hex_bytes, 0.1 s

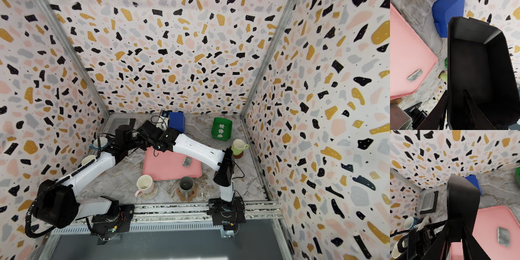R -154 579 488, -17 51 84, 94 33 0, 22. L -194 661 498, 66 38 65, 1 -86 50, 26. Camera 891, 4 76 64, 100 -5 0

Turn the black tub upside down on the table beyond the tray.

80B7E37FE816809828FFF8647EC7488147F07F2B80
